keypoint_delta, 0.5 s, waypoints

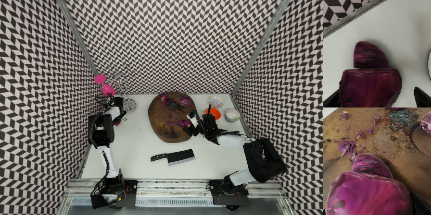R 165 779 463, -57 59 58, 72 1 69, 83. L -373 834 567, -46 83 31, 57 1 82, 93. Camera 882, -2 78 62, 100 2 0

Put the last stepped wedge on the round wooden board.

R500500500507500507493499493 L495526500503502503497501497
